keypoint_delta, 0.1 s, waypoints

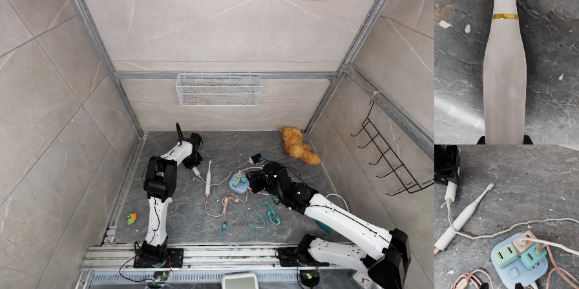R 146 668 397, -45 57 69, 87 9 48, 19. L -134 855 565, -5 99 15, 84 -4 54, 24. Camera 886, 0 76 65, 100 -1 0

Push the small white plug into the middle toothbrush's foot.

R587500521463522407429518429 L485513505466500490506496514
